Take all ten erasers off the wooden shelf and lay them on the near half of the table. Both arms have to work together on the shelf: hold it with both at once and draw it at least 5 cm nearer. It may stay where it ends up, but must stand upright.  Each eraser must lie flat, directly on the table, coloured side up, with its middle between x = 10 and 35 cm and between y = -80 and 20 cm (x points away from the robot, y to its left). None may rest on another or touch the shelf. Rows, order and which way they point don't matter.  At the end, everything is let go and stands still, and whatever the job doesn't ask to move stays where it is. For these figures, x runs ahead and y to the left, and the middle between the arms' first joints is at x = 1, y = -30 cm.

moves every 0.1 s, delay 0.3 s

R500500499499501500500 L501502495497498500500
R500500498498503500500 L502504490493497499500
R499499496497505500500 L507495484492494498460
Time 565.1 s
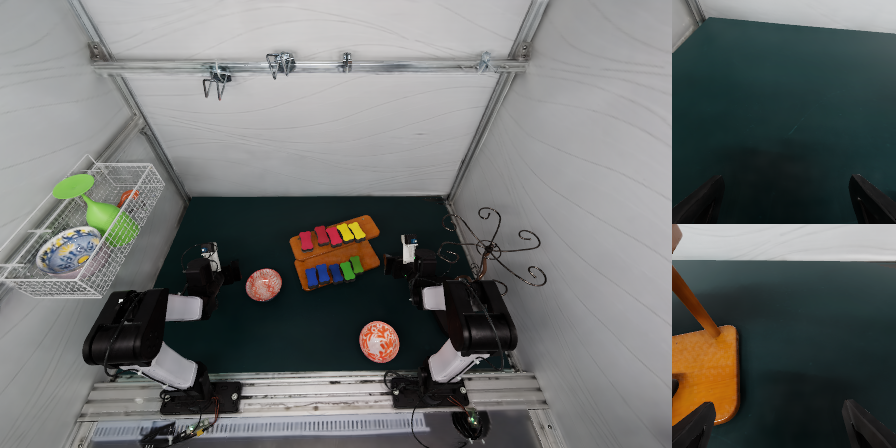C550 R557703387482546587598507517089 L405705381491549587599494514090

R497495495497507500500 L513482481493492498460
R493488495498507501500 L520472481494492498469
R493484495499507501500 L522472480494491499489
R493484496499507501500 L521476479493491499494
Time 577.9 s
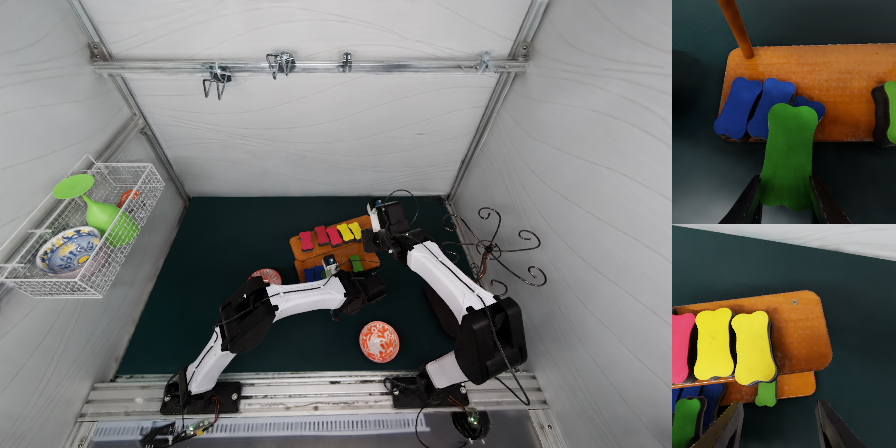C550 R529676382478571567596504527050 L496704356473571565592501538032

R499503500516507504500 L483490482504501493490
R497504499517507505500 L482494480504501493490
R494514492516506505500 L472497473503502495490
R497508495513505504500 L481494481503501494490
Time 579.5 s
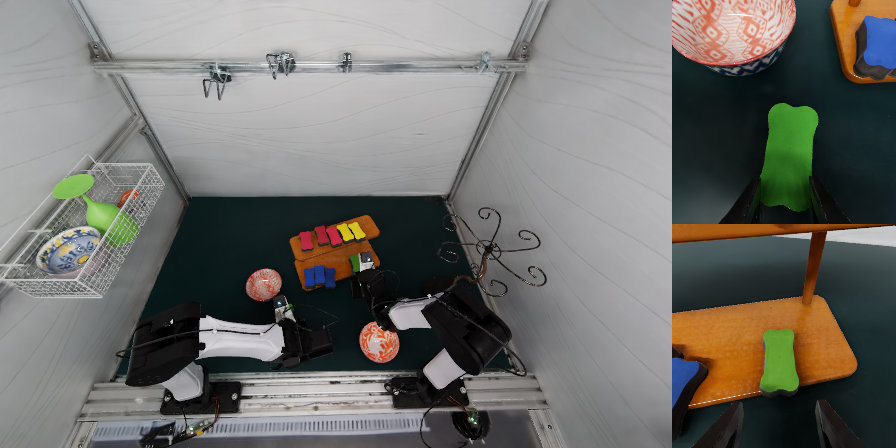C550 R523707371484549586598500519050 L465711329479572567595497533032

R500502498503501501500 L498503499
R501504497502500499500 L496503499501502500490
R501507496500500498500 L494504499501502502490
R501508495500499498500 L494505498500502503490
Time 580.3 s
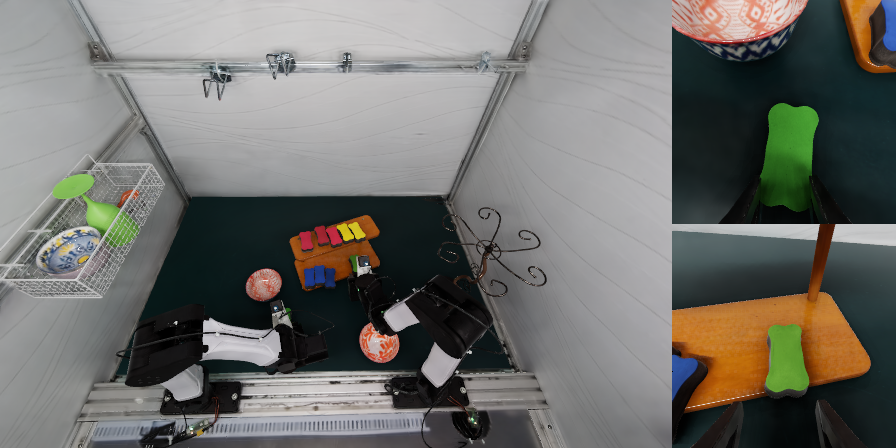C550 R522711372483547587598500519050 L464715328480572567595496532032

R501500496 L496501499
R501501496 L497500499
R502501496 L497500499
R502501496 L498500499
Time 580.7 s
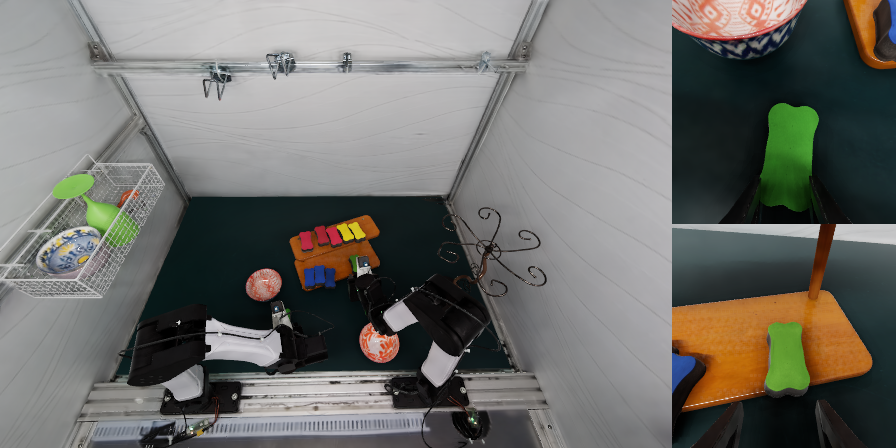C550 R522711372483547587598500519050 L463715328480572567595498531032

R501500498
hold
L500498501
L500498501
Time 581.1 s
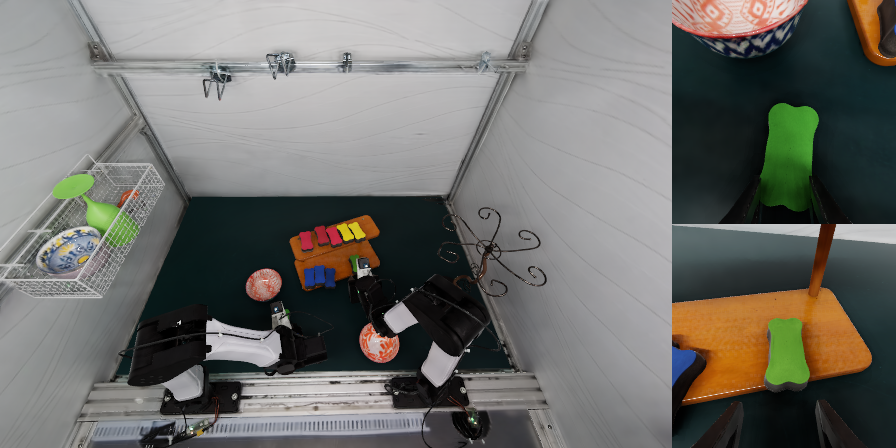C550 R522712370482547587598499520050 L462716328479571567595499530032

L500498501
L501498501
L501498501
R501499502500498499500 L501498501501500499522
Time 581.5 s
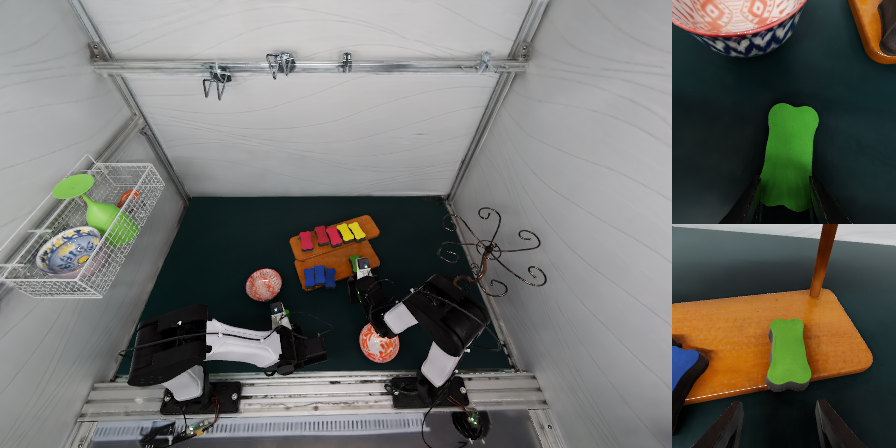C550 R522711371482546587598499520050 L462716328479571567595500530032

R500499504500495499500 L500498501501500499522
R499500507500494500500 L499498500501500500516
R497500510500494501500 L498498500
R494501516500495501500 L496494498499500502500
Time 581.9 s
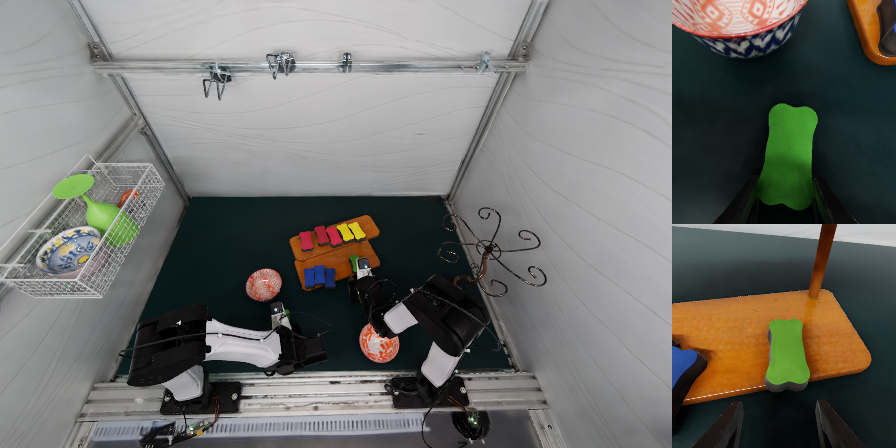C550 R522711371482547587598498521050 L462715328480571567595499530052

R491501522500496501500 L493488495499499504500
R489499526501497501500 L493482494499499504500
R490498524502497502500 L496480494499498502500
R493499518501497501500 L499480496
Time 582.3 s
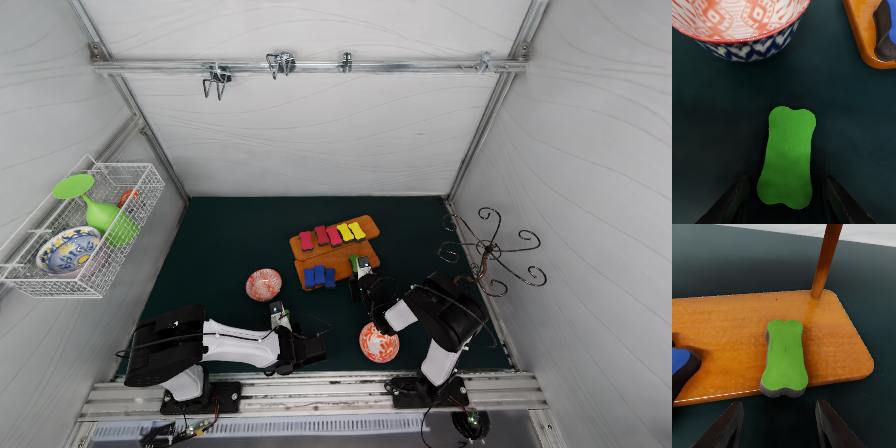C550 R522713374480548586597497524050 L462714328480571568595499530052

R495500514 L501484497500498500500
R495499513501498502500 L503488498500499500500
R494499512 L504490498500500499500
R495499510 L504491499
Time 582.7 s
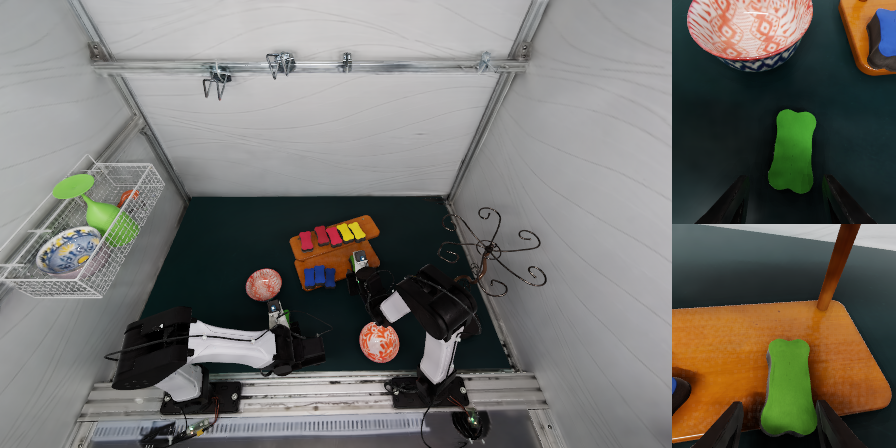C550 R521713379479547586597497525050 L462709326479571568595499530052

R498499510500501502500 L504493499
R501501509500502502500 L503495500
R503503509499504502500 L502497500
R504503507499503502500 L502497500
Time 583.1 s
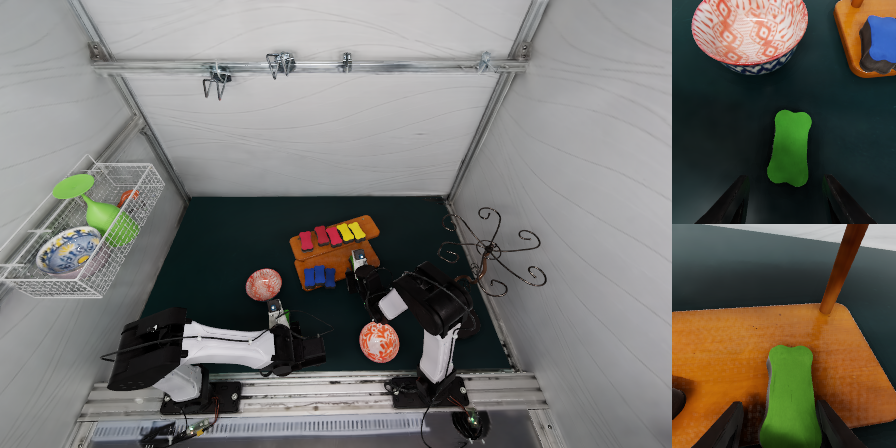C550 R520714381479547586597497525050 L462707326480571568596499529052

R504500507500503502500 L501497500
R503498506500502502500 L501498500
R502498506500502502500
R501498506
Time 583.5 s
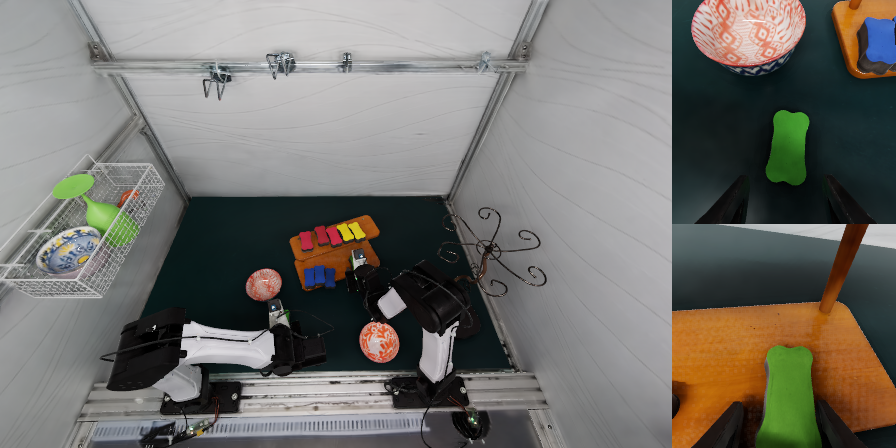C550 R520715382480547586597497524050 L463706326480571568596498529052

R502499506
R501499505
R501501502
hold
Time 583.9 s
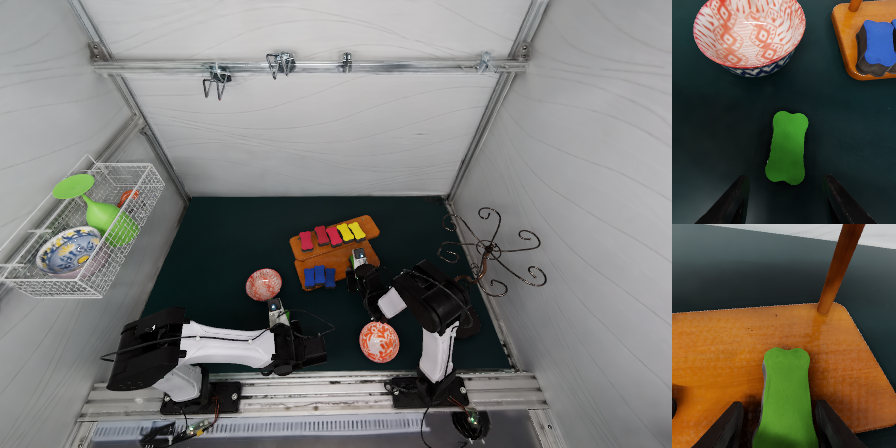C550 R520714383480547586597498523050 L463706326480571568595498530052

hold
hold
hold
hold
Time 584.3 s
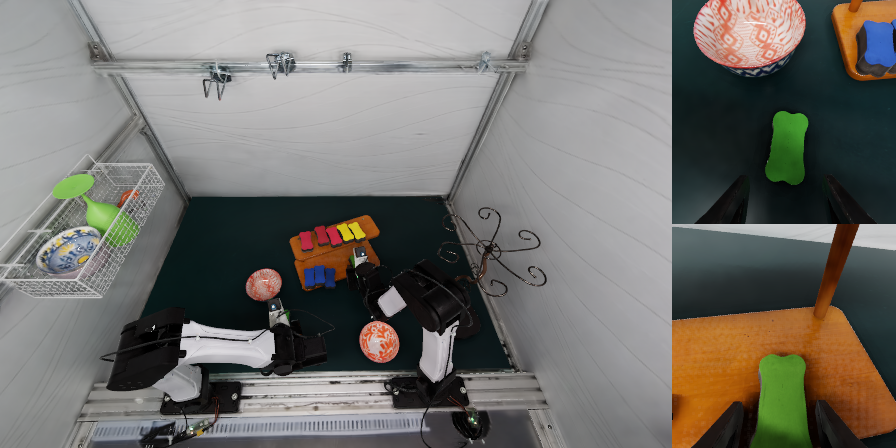C550 R521714383481546587597499522050 L463706326480571568595498530052

R500501500499500500467
R500501500499500500467
R500501500500500500484
R500501499500500500490
R500501499500500500490
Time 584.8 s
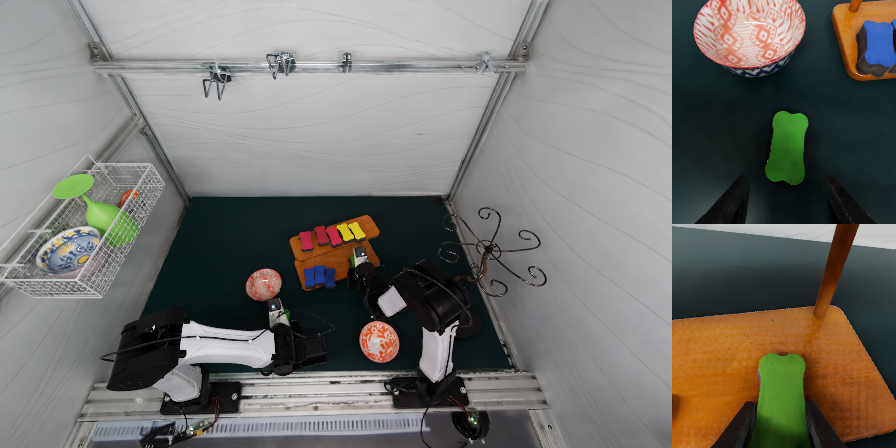C550 R521714383481547586598499522029 L463706326480571568595498530052

R500500499500500500490
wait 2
R502499496498500499490
R505498492497500498490
R508488486497500498490
R511479482497501498490
R518477483498507499490 L503499502500501500500
R523480487499513500490 L505498505501502500500
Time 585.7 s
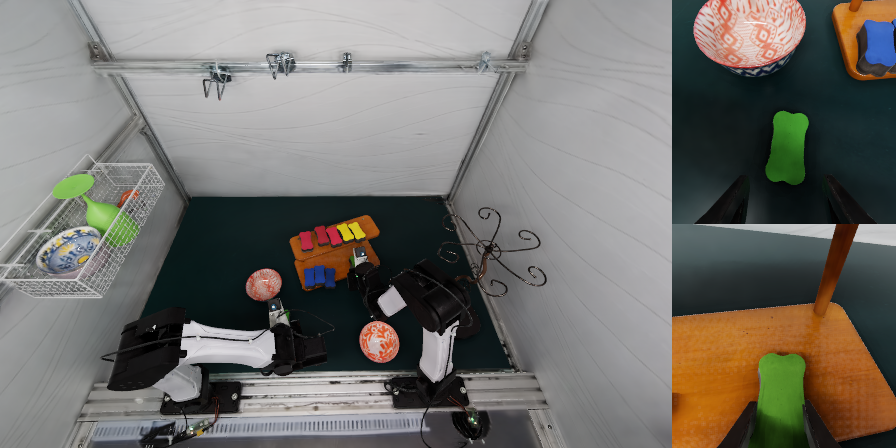C550 R521714382482548585597498522029 L463706326480571568595499530052

R528492486499519499490 L510496510504504500500
R531499484498522499490 L513494515506506500500
R532501483499525499490 L514491522508507501500
R533498485500527499490 L515487527511507501500
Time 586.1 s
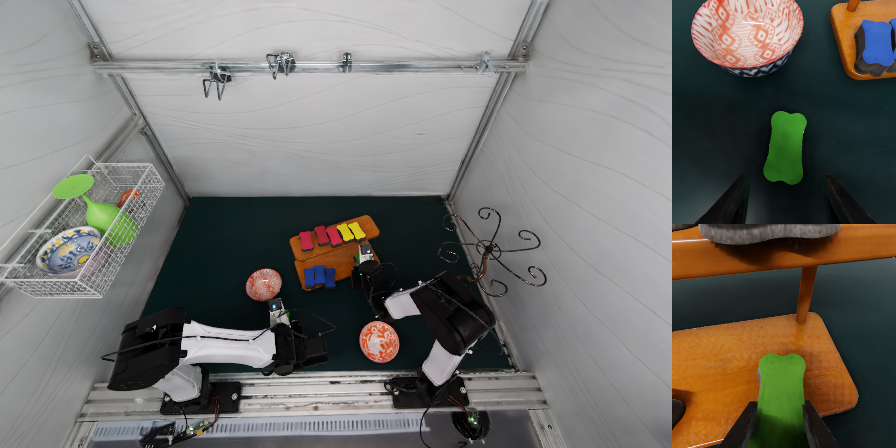C550 R527706380489548587599499513029 L464706326481571568596498528052

R534497485501528499490 L517487531512508502492
R535496485501529499490 L520487533513509502492
R534494486502529499490 L521489534513509502495
R533491488503529499490 L521491534513509501500
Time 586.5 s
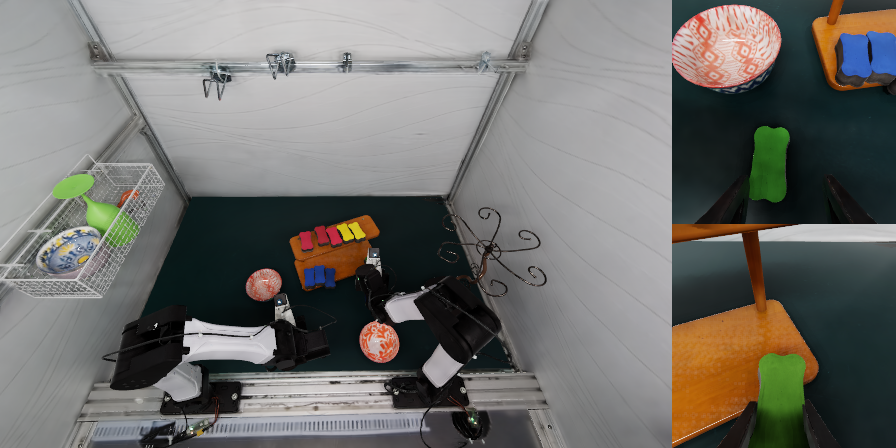C550 R534708375510550586599498490029 L467704332484566573597498523050

R532490488504529499490 L519495531513509501500
R532492486504529498490 L517499528512508501500
R532495485503528497490 L514503524511507502500
R533498483501528496490 L514503523511506501500
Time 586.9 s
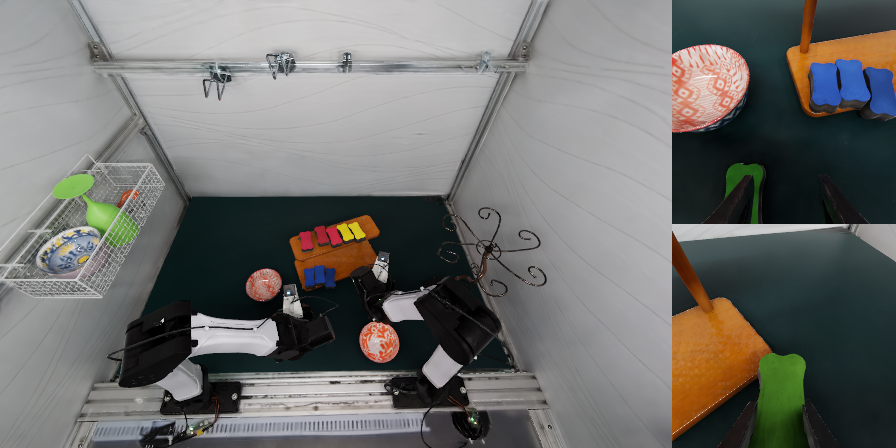C550 R543707372532549581593499464029 L473703342489559580599498515045

R533500482500528495490 L512503521510506500500
R534500481500528495490 L511503520509505499500
R534500481500527494490 L510503518509504499500
R535500481500526494490 L510503516508504498500
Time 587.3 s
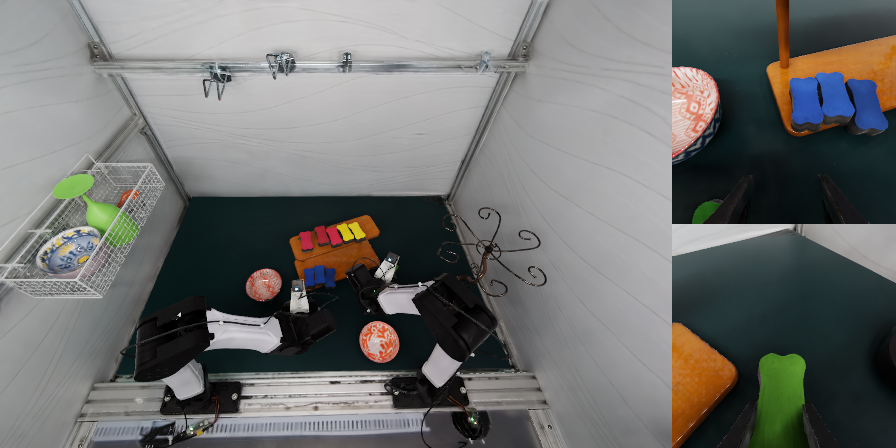C550 R549707370551548571581501441029 L476706348493553585600500508045

R533501482500523494490 L508503515507504498500
R530501484500520494490 L506502514506503498500
R523505486500515494490 L505501513505502498500
R518507489499511494490 L505501510504502498500
